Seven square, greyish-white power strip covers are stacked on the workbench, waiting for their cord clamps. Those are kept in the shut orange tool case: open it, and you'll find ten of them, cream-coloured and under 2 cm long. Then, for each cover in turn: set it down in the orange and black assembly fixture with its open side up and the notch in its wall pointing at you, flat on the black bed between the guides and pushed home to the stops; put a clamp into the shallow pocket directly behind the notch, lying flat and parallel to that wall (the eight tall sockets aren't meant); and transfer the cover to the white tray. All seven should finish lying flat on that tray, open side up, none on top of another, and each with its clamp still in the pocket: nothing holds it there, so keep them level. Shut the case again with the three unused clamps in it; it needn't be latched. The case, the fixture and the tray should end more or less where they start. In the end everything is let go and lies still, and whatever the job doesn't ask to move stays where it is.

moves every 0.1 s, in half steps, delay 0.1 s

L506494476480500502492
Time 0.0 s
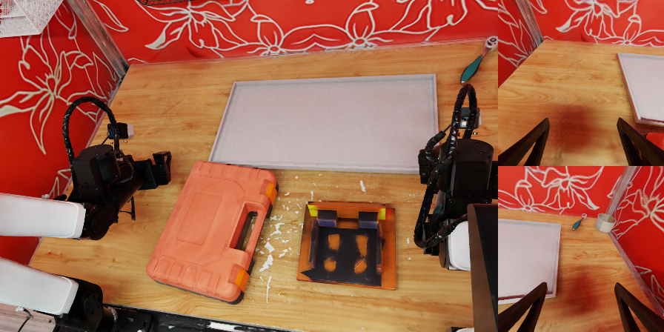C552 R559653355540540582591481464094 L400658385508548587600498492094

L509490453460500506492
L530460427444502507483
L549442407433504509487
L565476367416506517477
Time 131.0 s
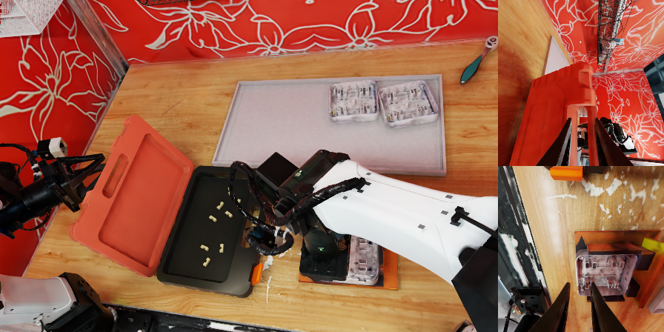C552 R491656312496600503521498598030 L398627359583513554518402495031

R335504551503534524500
R330512556505536526495
R327510563509536527495
R335512561512534528495
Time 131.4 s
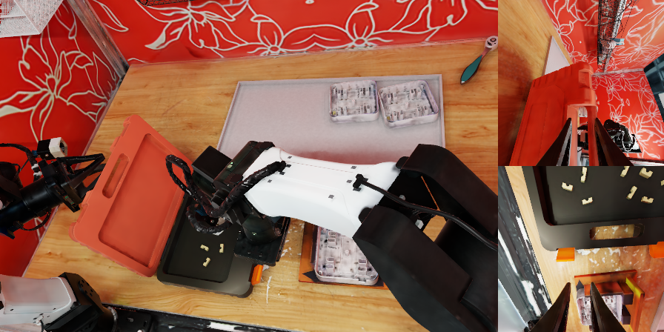C552 R465655320486599506533499595027 L398627359583513554518402495031

R347518559512532528500
R369532550511528524500
R383544546510526520500
R412546532509520515500
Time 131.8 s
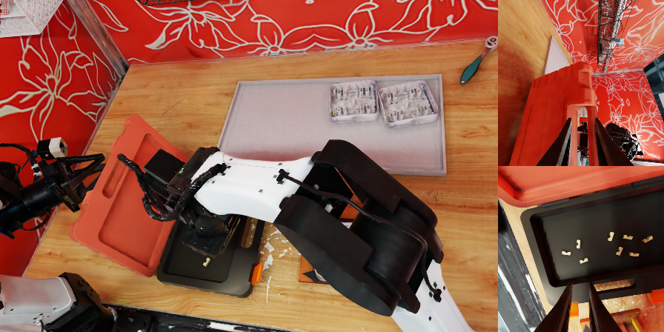C552 R442659328476596512544500590024 L398627359583513554518402495031

R435542523506514509500
R462522516505510507500
R476508513507508505500
R485500509507506505500
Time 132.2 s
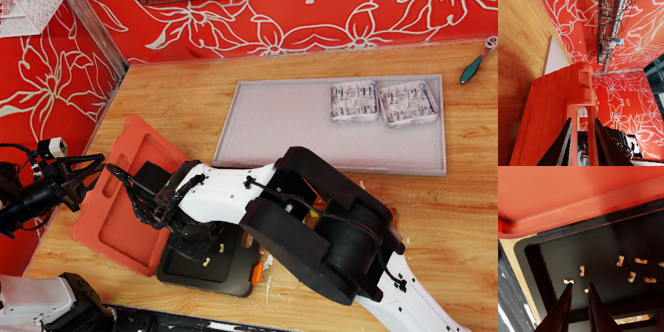C552 R433665330473595513548501588024 L398627359583513554518402495031

R487500509507506503500
R489500508505506503500
R489500506505504503500
R491502506
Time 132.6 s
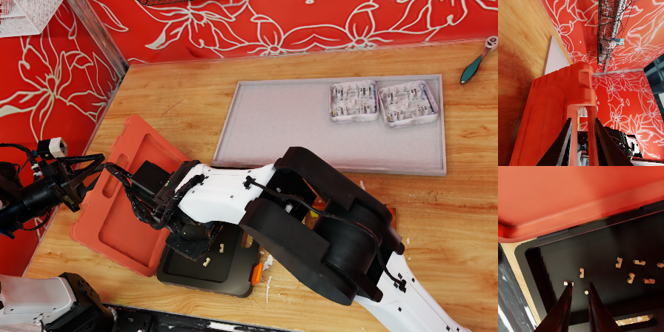C552 R432665331472595515549501587024 L398627359583513554518402495031

R495504503
R498506502
R500506500
R502504500
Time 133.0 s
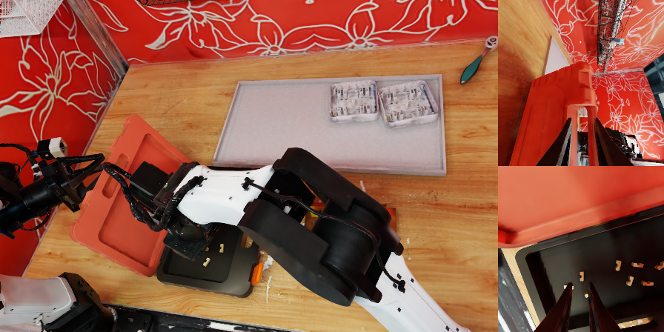C552 R431665332471594517550500587024 L398627359583513554518402495031

R504504499
R504502497
R502502498
R504502497
R504502497
hold
R504502497
R502502498
R502502498
R504502497
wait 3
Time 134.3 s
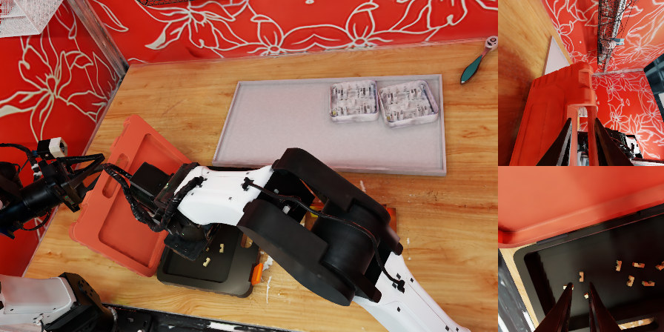C552 R431666332472594517550500586024 L398627359583513554518402495031

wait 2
R498512502502500502500
R496522503
R496528503
R495526503
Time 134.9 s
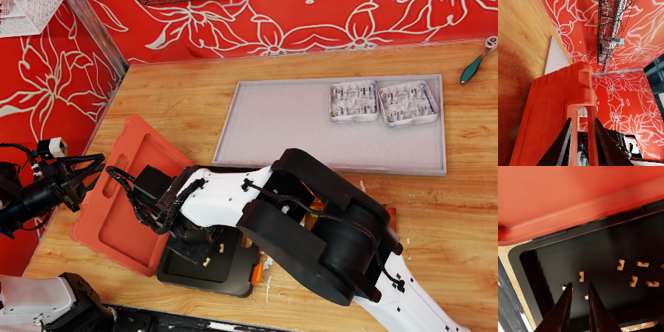C552 R432668331472595516550500586024 L398627359583513554518402495031

R495526503
R495526503
R495522503
R496520503500500500500
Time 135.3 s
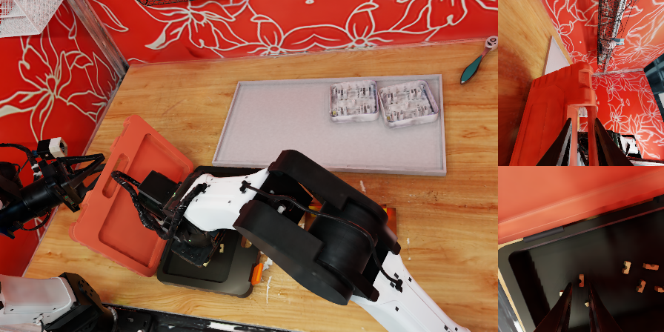C552 R432671331472594517550500586024 L398627359583513554518402495031

R496514503
R496508503
R496504503
R496504503
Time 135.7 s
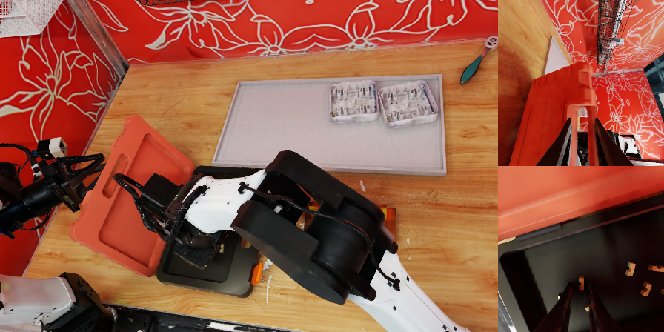C552 R432673331472595516550500586024 L398627359583513554518402495031

R496504503
R496504503
R496504503
R498504500
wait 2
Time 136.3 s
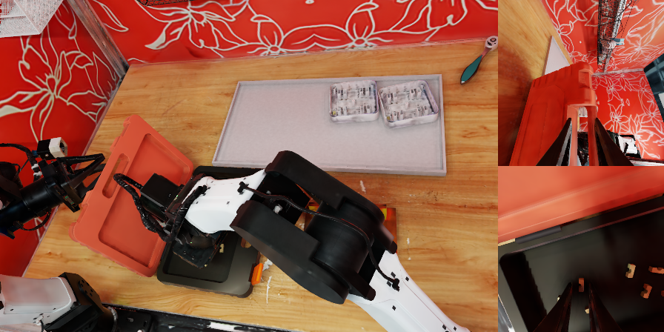C552 R432673331471594517550500586024 L398627359583513554518402495031

hold
hold
R500502500500500498486
R500500500500500498486
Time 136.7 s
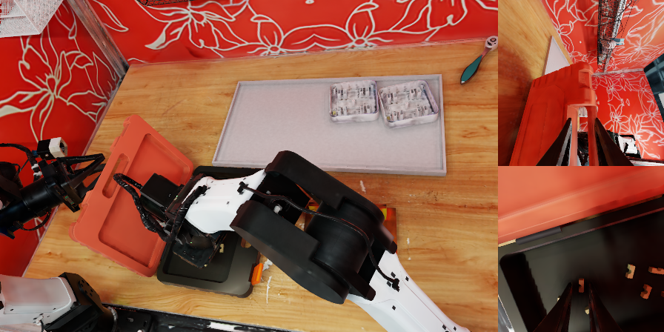C552 R432673331471594517550500586020 L398627359583513554518402495031

R500500498500498500484
R502500500500498500491
R505502497498498498500
R507504495497498496500
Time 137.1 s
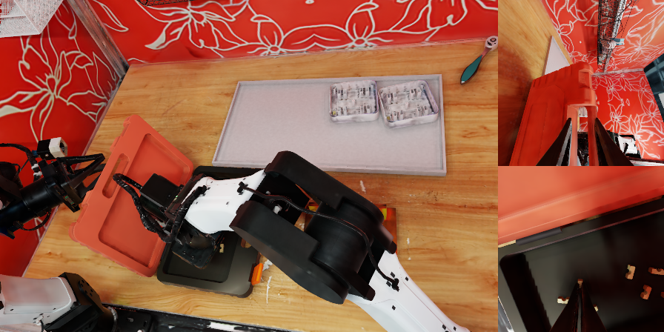C552 R432673331471594517550500587005 L398627359583513554518402495031

R516482491497496495500
R526460487497492495497
R555428477497486496497
R582396470498480498497
R618390458501476506497
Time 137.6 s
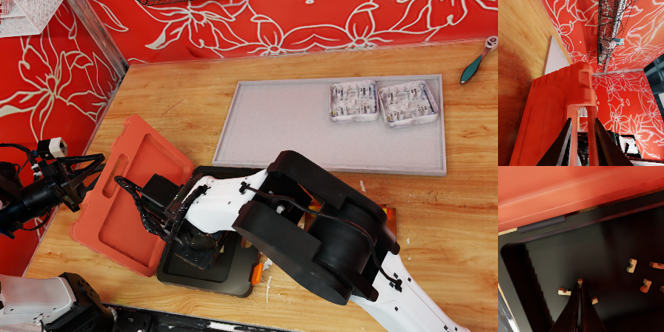C552 R436671329474596514546499589005 L398627359583513554518402495031

R639398460504472511497
R663434449502470508497
R666460443499468504497
R667474436499468504497
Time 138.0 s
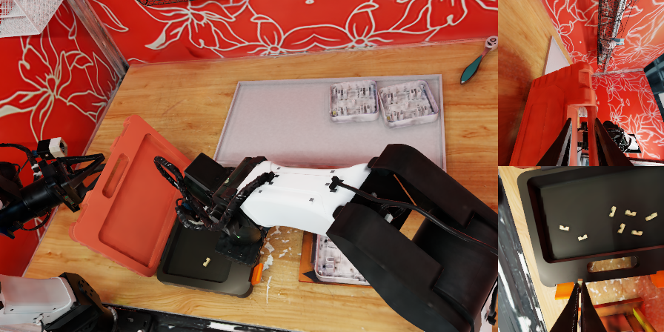C552 R460659323471595512537500593005 L398627359583513554518402495031

R666476432499466504497
R643478441501468506497
R622484449502470508497
R597500454501472506497
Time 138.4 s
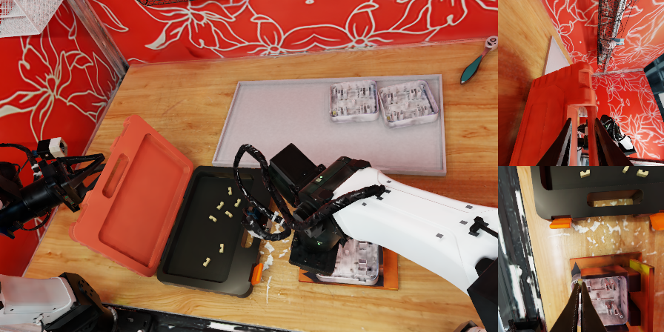C552 R487657315470595509528499596005 L398627359583513554518402495031

R585512455499474506497
R571516459499478506497
R565516467502482508497
R542516473501486506497
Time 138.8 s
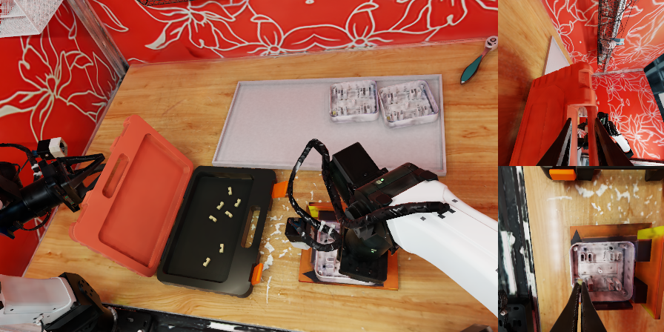C552 R502660311470595507522500598005 L398627359583513554518402495031

R522514477501492506497
R505506483499492506497
R498498488501496506497
R495492495504498507497
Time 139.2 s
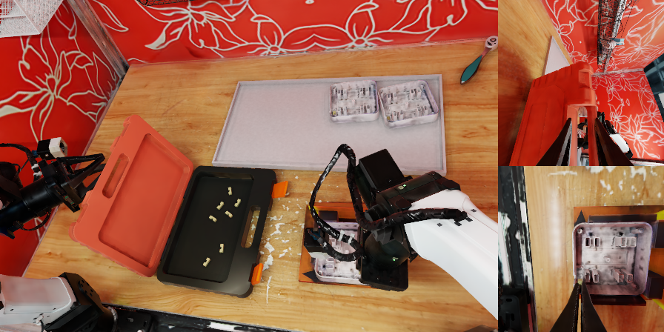C552 R507663309470595505518501598005 L398627359583513554518402495031

R495492493502498508497
R495492495502500508497
R495492493502500508497
R496494493
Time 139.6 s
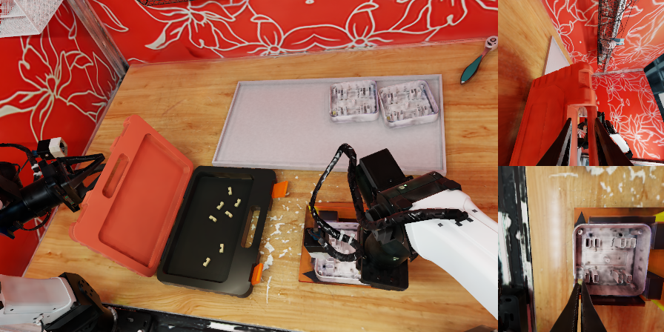C552 R507663309469595505518500598005 L398627359583513554518402495031

R497496495
R499498496
hold
hold
